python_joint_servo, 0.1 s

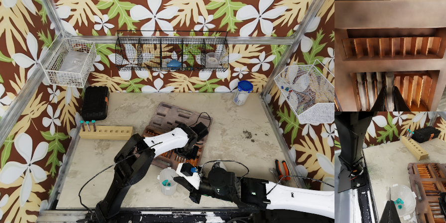R joints 76 57 41 -8 7 3, 101 28 228, 32 85 -41, 93 -36 -1, 2. L joints -51 123 95 -54 -3 -30, 283 -31 35, 10 -6 -99, -37 -93 2, 10. Camera -116 60 885, 63 0 -78, 0 -100 0
right.servo_j([1.321, 0.988, 0.708, -0.140, 0.125, 0.051])
right.gripper.move(0.002)
left.servo_j([-0.892, 2.155, 1.663, -0.945, -0.052, -0.523])
left.gripper.move(0.010)

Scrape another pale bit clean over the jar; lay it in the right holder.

right.gripper.move(0.000)
left.servo_j([-0.893, 2.162, 1.674, -0.973, -0.050, -0.517])
left.gripper.move(0.000)
